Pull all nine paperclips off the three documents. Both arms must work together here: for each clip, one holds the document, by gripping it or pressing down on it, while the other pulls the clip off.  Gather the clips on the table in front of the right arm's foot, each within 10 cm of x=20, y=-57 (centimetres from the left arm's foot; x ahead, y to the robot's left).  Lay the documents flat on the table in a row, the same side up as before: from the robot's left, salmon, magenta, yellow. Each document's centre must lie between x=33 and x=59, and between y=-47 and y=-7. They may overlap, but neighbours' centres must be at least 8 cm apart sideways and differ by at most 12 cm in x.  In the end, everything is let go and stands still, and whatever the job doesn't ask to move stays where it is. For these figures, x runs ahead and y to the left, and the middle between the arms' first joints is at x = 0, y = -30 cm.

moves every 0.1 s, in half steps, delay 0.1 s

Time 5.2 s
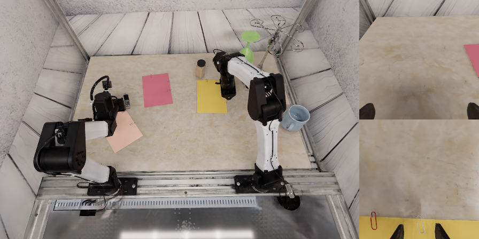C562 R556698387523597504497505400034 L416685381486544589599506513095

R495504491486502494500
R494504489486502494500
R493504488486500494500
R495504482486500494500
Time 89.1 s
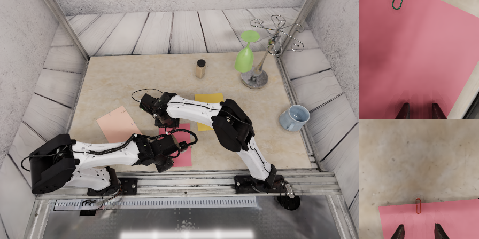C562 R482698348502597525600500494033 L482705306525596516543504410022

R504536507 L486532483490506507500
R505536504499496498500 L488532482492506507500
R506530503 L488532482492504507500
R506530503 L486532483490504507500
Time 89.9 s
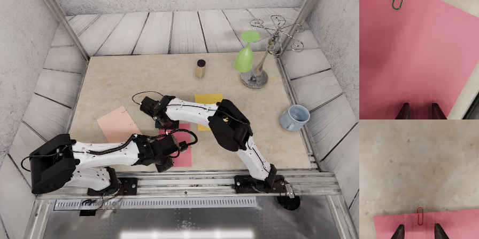C562 R482703348502597525600500495033 L482705306525596516543504410022

R507524501 L488532482490504507500
R507518501 L486532483490504507500
R507516501 L486532483490506507500
R509516500 L488532482492506507500
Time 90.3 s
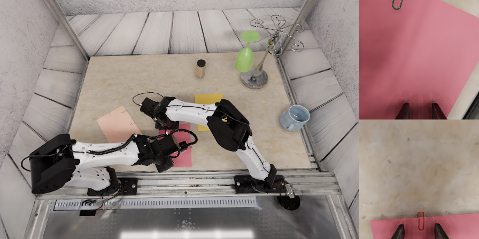C562 R481705348502597525600500495033 L482705306525596516543504410022

R509516500 L488532482490506507500
R509516500 L486532483490504507500
R509516500 L486532483490504507500
R509516500 L488532482489504506500
R509516500 L488532482490504507500
R508514498 L486532483490506507500
R508514498 L486532483490506507500
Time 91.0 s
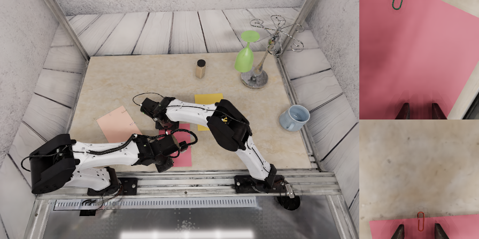C562 R482705348502597525600499496033 L482705306525596516543504410022

R508512498 L486532483490504507500
R508512498499500498473 L488532482490504507500
R508512498497500499473 L486532483490504507500
R509514495496500497485 L486532483490506507500
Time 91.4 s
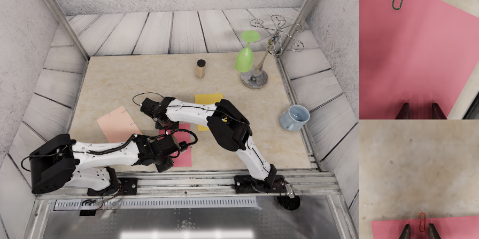C562 R482705349501596526600500496014 L482705306525596516543504410022

R506514494 L488532482490506507500
R506514494 L486532483490504507500
R506514494 L488532482489504506500
R504508495 L488532482489504506500
R503502496 L488532482490504507500
R500492500 L488532482489504506500
R498484505497500499500 L486532483490506507500
R498480517498502501500 L488532482490506507500
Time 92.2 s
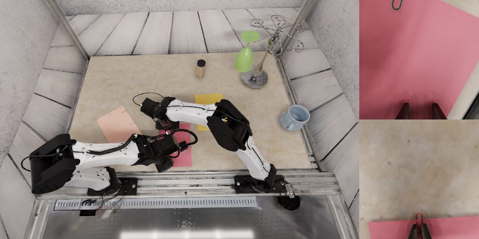C562 R482705349502596526600499497006 L482705306525596516543504410022

R496476527502504504500 L488532482489504506500
R498474538503504505500 L488532482489504506500
R500472546507506505506 L486532483490504507500
R502470554510506506500 L486532483490504507500
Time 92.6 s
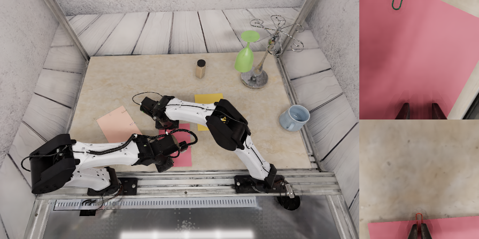C562 R482705349503597524600497497006 L482705306525596516543504410022

R502468563513508507500 L488532482490506507500
R502464572514508506500 L486532483490504507500
R502462576514508506500 L486532483489504506500
R497462554509502504500 L488532482489504506500
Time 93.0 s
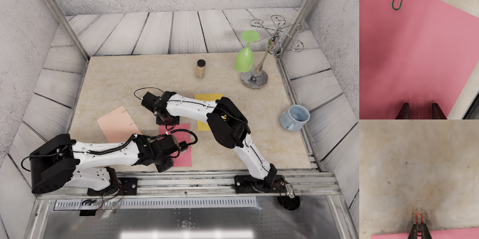C562 R483703355503596526600499494006 L482705306525596516543504410022

R496466530503498501500 L486532483490504507500
R505462509496496497500 L488532482490506507500
R513456495492494498500 L486532483490504507500
R541462475491494496500 L486532483490504507500
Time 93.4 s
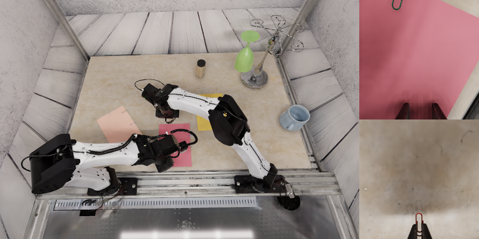C562 R482699361501596529600500494006 L482705306525596516543504410022

R562466464493496499500 L486532483489504506500
R564464463495498503500 L486532483489504506500
R558450469501500511500 L486532483490504507500
R551448477504500516500 L487532480490506507500
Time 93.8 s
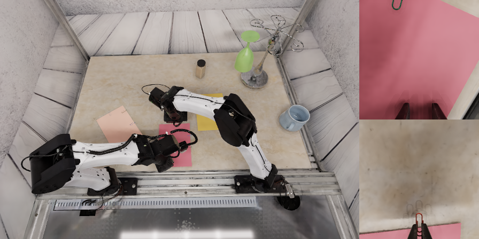C562 R493700354509597522600492496006 L482705306525596516543504410022

R559458470504500516500 L488532482490506507500
R540464481503500514500 L486532483489504506500
R538468482506500515500 L486532483490504507500
R541470480506500515500 L486532483490504507500
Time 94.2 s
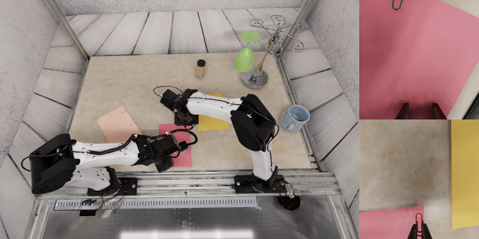C562 R504698349508597522600493496006 L482705306525596516543504410022

R563472469505500513500 L488532482490506507500
R544466481505500513500 L486532483490504507500
R541468483506500515500 L486532483490504507500
R541472480505498513500 L486532483490504507500
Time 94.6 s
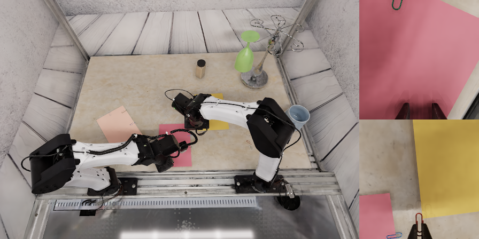C562 R515697344508597523600493496006 L482705306525596516543504410022

R562480467502498512500 L486532483490504507500
R544476476501500511500 L486532483490504507500
R544476476504500512500 L486532483490504507500
R546478475504498512500 L486532483490506507500
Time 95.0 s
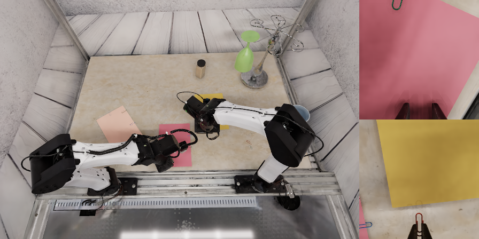C562 R525696340507597523600494496006 L482705306525596516543504410022

R566484462501498511500 L486532483490506507500
R548482474501498511500 L486532483490504507500
R547482473503498510500 L486532483490504507500
R549486469502498508500 L486532483490504507500
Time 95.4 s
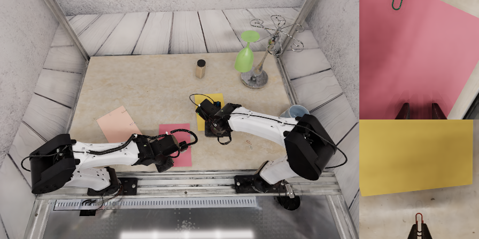C562 R535696335505597524600496495006 L482705306525596516543504410022

R567490459499498507500 L486532483490504507500
R548486472500498509500 L486532483490504507500
R550488471499496507500 L486532483490504507500
R555492463498496505500 L486532483490504507500
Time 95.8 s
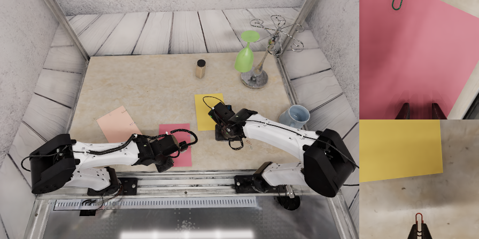C562 R545695331504597525600497495006 L482705307525596516543504410022

R571494455498496505500 L486532483490506507500
R551492464498496505500 L486532483490506507500
R545500466498494505500 L486532483490504507500
R539508467497494504500 L486532483490504507500
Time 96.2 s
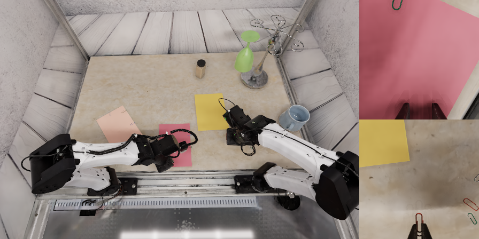C562 R556695326504597526600497494006 L482705307525596516543504410022

R545512465497494506500 L486532483490504507500
R531506474498494505500 L486532483490504507500
R517510482499494507500 L486532483490504507500
R508514485498492505500 L486532483490504507500
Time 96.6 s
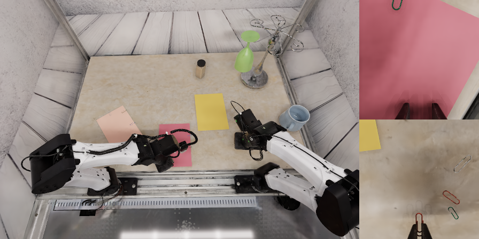C562 R564697322505597525600497493006 L482705307525596516543504410022

R505518488499494507500 L486532483490504507500
R502512495502496508500 L486532483490504507500
R498508501505498509500 L486532483490504507500
R495504503507498510500 L486532483490504507500
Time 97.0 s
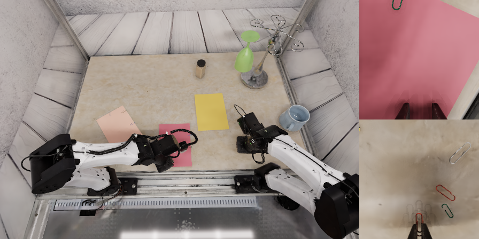C562 R566701319505598521600496495006 L482705307525596516543504410022

R494504506507498510500 L486532483490504507500
R494504506507498510500 L486532483490506507500
R494504506505498509500 L486532483490506507500
R491500505505498509523 L486532483490504507500
